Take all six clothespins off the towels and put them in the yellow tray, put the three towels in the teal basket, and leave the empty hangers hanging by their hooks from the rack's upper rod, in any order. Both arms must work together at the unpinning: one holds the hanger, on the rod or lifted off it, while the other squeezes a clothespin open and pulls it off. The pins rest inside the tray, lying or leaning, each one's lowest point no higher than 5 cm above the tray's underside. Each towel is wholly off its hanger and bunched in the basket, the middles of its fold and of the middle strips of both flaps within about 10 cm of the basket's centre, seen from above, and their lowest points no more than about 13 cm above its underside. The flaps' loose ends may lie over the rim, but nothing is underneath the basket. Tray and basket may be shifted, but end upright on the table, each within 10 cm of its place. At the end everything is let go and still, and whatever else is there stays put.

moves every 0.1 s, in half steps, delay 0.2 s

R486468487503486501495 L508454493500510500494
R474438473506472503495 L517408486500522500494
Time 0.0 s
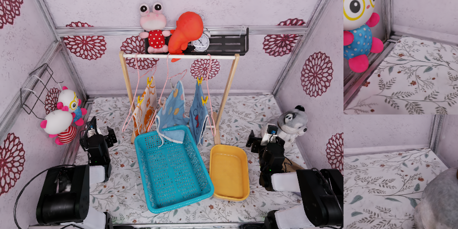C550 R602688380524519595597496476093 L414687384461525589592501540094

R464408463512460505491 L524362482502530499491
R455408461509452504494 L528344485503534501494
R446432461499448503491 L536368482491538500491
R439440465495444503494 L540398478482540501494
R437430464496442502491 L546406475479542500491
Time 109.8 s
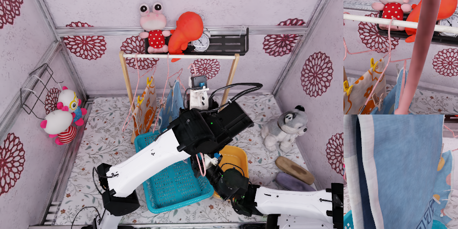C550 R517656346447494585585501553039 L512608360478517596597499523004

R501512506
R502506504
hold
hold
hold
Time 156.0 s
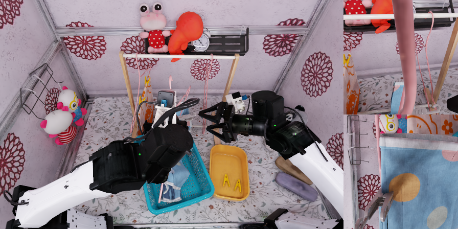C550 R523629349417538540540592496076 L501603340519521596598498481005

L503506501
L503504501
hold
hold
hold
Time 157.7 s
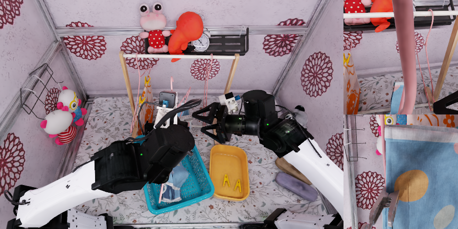C550 R518630349417540538542591494076 L501604340519521596598499481005

R475514514
R477518513
R478514510
R481510506
R483508507499506503474
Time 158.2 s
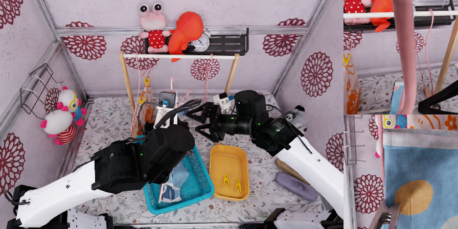C550 R514631351417540539542591494076 L501604340519521596598499481005

R485504506499506503474
R489504506498504501460
R491506505498504501460
R493506504498504501462
R495510503497504499482 L496496500
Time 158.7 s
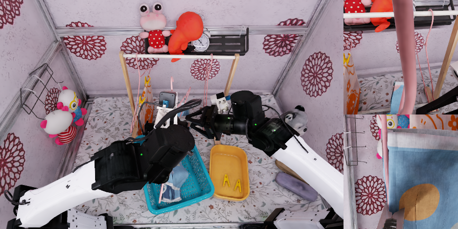C550 R511631351417539539541591495028 L501604340519521596598499481005

R496512502497504499487 L495494498
R496512502496504497487 L495494498
R496512502496504497487 L496494497
R496512502 L497494499
R498512501 L497494499
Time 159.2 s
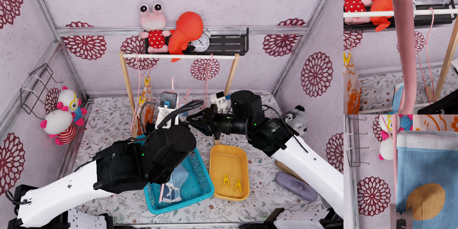C550 R511630352417538540540592495014 L502605341519521596598500481005

R501512502 L497494499
R501510502 L499494498
R501510502 L499494498
R501510502 L499494498
R501510502 L497494499
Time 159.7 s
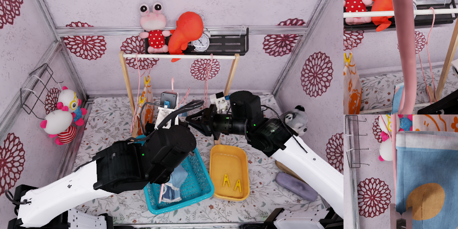C550 R511630352417539541540592494014 L501605341518521596598500481005

R501510502 L499494498
R501510502 L499496498
R503510501 L499496498
R503512501
R503512501
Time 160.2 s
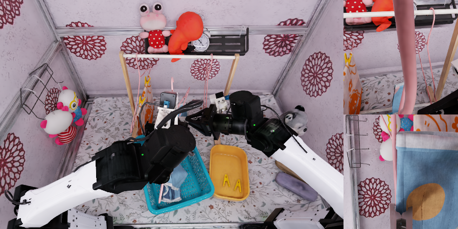C550 R510630352417538541540592494014 L501605340518521596598500481005

R503512501
R503512501
R503512501
R502510499
R502510499 L502496499
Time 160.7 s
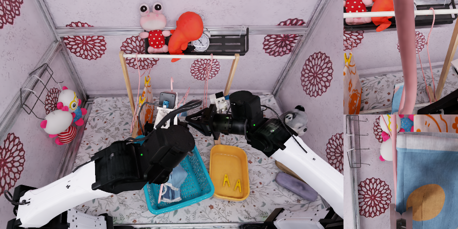C550 R510630352417538541540592495014 L501605340519521596598500481005

R502510499 L502496499
R503508501 L500496500
R502508499 L500496500
R502508499 L500496500
R502508499 L500496500
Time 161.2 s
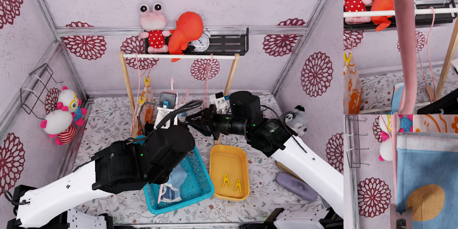C550 R510630352417538541540592494014 L501605340519522596598500481005

R502508499 L500496500
R502508499 L500496500
R502506499 L500496500
R502506499 L500494500
R502506499 L500494500
R502506499 L500494500
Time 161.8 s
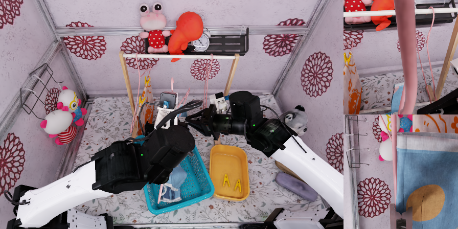C550 R510631352417538541540592494014 L501605340519522596598500481005

R500504500 L500494500
R500504500 L500494500
R498496501497500486490 L500496500
R496490502493502472490 L500496500
R496484500491502459490 L500494500
R497486499490502453490 L501496502
R504484495492502452490 L504498500
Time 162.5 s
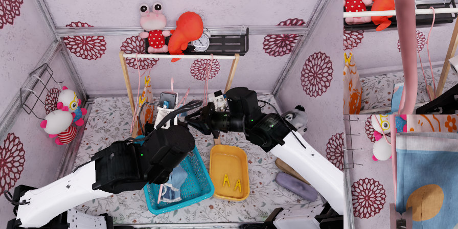C550 R510630352421546539547588491014 L501605340518521596598501481005

R505482493492502452490 L504498500
R517476489496502463490 L506500499
R526468485497500474490 L504502500
R538460481502500487490 L504504500
R539450480 L498504501
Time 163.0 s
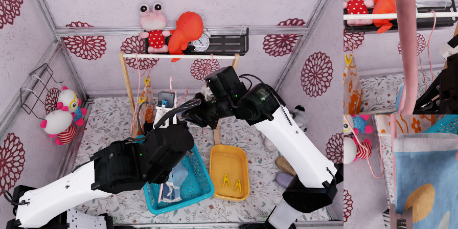C550 R509628353439571536570569483014 L501604340519520596598498481005

R526456481 L494510501499498507496
R513460486504496507490 L489512504500494512496
R504464491506496511490 L483514507499492514496
R501464493507496512490 L483514507500492516496
R501462493509496511490 L483514507502492515496
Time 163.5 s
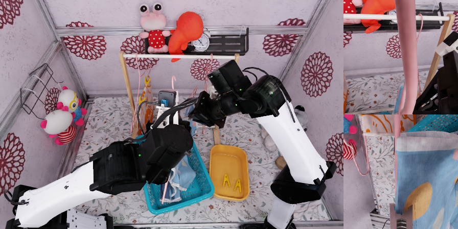C550 R514626351445576535576563482014 L504602339524520595597492477005

R500462496509496511490 L485514506502492515496
R500462496509496511490 L485514506502492515496
R499468498509498511490 L488514507501494513496
R497478499505498509490 L491514505500496512496
R498482501504500507490 L496510502499498507496
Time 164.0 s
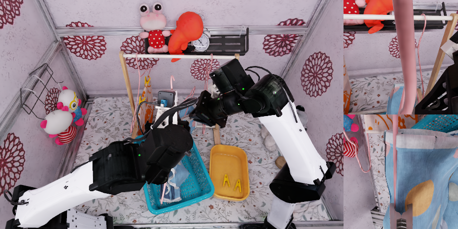C550 R514624350444575534575564483014 L502602339522520595597494479005

R496480500507500508490 L510508497
R489476501508498510490 L523510492495510496496
R489476501508498510490 L526510493495512496496
R489480501508498510490 L524510494495512496496
R489484501507498508490 L522508495495510496496
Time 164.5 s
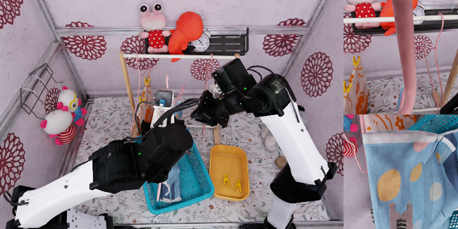C550 R515624350444576534575563482014 L498603341514519597599501485005

R494490501505498504490 L516502496497508495496
R495496503 L511498496499504494496
R496504505 L508496498
R496506502 L504496500
R496512505
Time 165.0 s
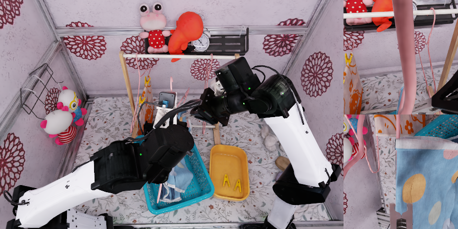C550 R515620350441572537573567485014 L501604340519521596598500481005

R496514505
R497514504
R498510501
R501504497
R503504496
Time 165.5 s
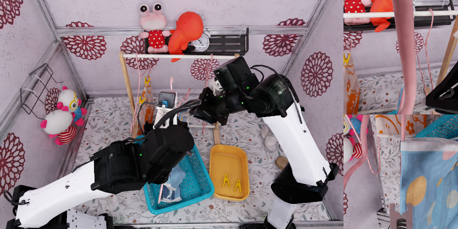C550 R514621351441572537573567485014 L501604340519521596598499480005

R504504498
R502502499
L496496500
L496498500
L497498499
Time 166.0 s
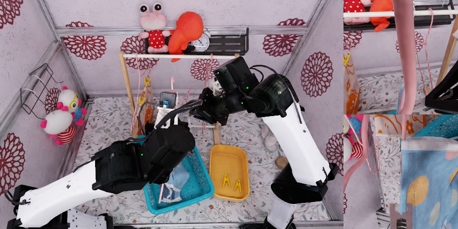C550 R514621351442573536573566485014 L501604340519521596598499480005

hold
hold
R528496493503500514490
R557494487507500528490
R559484483510500531490
R552460492524506535490
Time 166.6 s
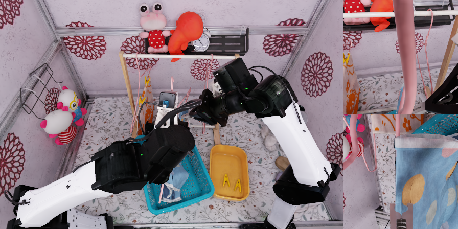C550 R516625349442575533574565482014 L501604340519521596598499481005

R538472499530508529490
R545516503520512519490
R550534511517520511490
R548534517517522506490
R545538516518524504490
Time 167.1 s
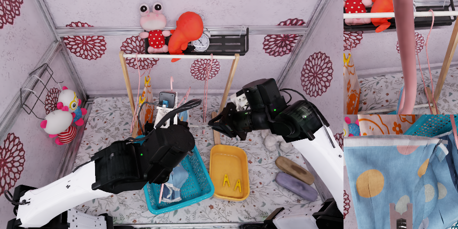C550 R530630346438567540565573480014 L501604340519521596598499481005

R549542519518528499490
R552548519517528493490
R552550519518528490490
R551554522516524487490
R551560522515520482490
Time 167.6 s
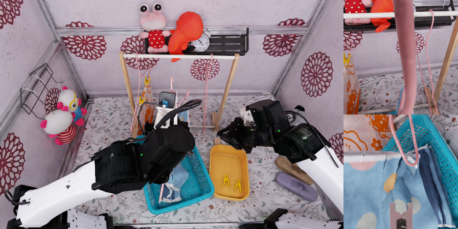C550 R539644345445568549566571476014 L501604340519521596598499481005

R550560520514518481490
R546562518516512475490
R545564516514508472490
R542562518516506471490
R541566516514504467490
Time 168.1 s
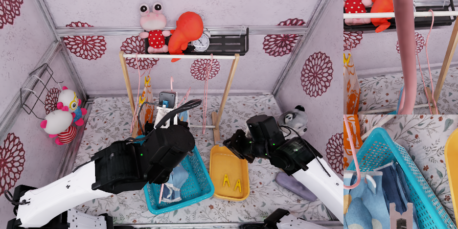C550 R548660346459573554573562471014 L501604340519521596598499481005

R540568514513502465490
R536554515512500468490
R533558514514498467490
R531562515513496465490
R527562512511498466490
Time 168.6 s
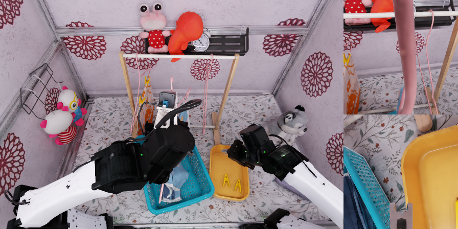C550 R555675347475580555584546472014 L501604340519521596598499481005

R527564512510498469490
R524568514511498471490
R523560512509500475490
R517556514510500481490
R510544515512500489490
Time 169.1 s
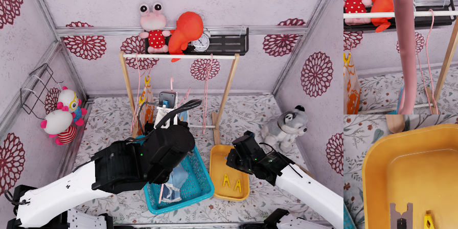C550 R560690347489583554593528476014 L501604340519521596598499481005

R508542514512502493490
R505528513511502494490
R502520512510502497490
R502516512511502499490
R504520507508502498490
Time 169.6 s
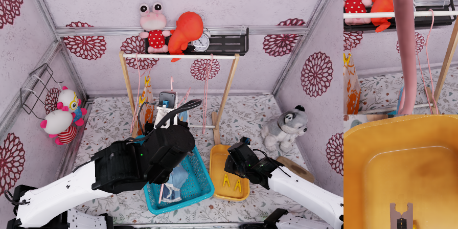C550 R562700347494584555595522477014 L501604340519521596598499481005

R506520506508502498490
R504518507508502498490
R504516507508502498490
R505516504506502499490
R505514504506502499490
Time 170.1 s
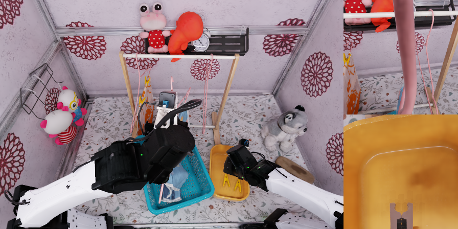C550 R561704348493583556595523478014 L501604340519521596598499481005

R505508504505504497490
R505504504505504497490
R505502504505504497490
R506498503506504499490
R506498503506504499490
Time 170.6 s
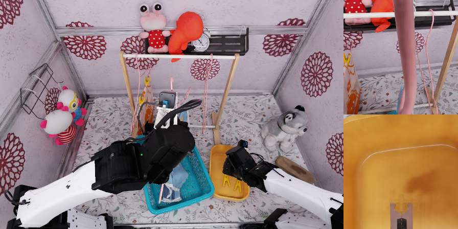C550 R561706348494583556595522478014 L501604340519521596598499481005

R505500502506504499490
R505500502
R504498500
R504494503
R501494502
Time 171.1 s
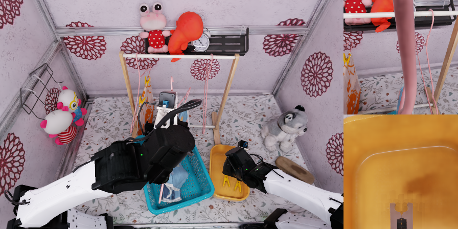C550 R562707348495582557595521478014 L501604340519521596598499481005

hold
hold
hold
hold
R499502498499500498529
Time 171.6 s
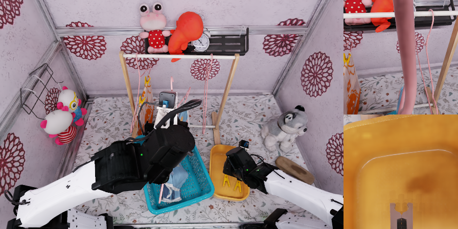C550 R562706349495581559595522477014 L501604340519521596598499481005

R499502498499498498529
R500502500499498498522
hold
hold
hold
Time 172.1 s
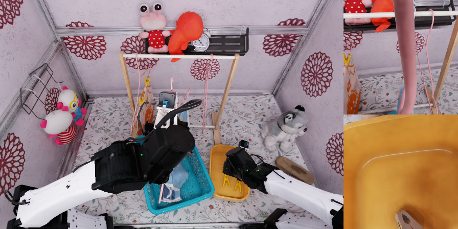C550 R562706349495581559595522477041 L501604340519521596598499481005

R502456495
R502412487
R498368485500498504500
R496350480500498509500
R494370464492496518500
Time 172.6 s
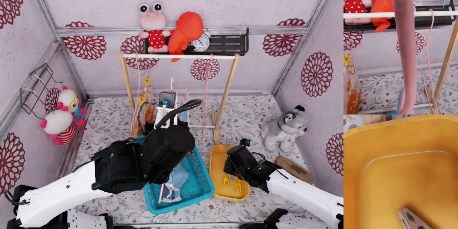C550 R562699349495580559595523477041 L501604340519521596598499481005

R489390451485492527500
R483410448484488536500
R475418450483486544500
R470426455486486549506
R462426457488484552506
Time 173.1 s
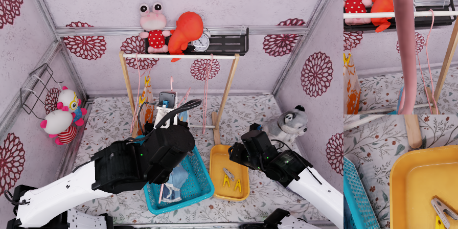C550 R558671346480576562590539482041 L501604340519521596598499481005

R457424460489484554505
R454418462490482556500
R449412462493480557500
R448410460493478557500
R444408456493476557500
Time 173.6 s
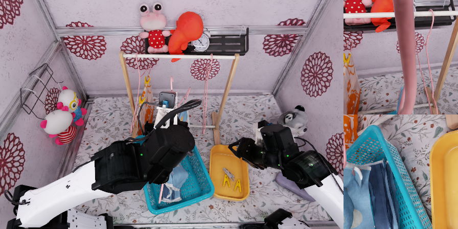C550 R553658341455569557576563484048 L501604340519521596598499481005

R441404455493474558500
R433404453494472556500
R428400453496468555500
R420398451497464552500
R413398445499460551500
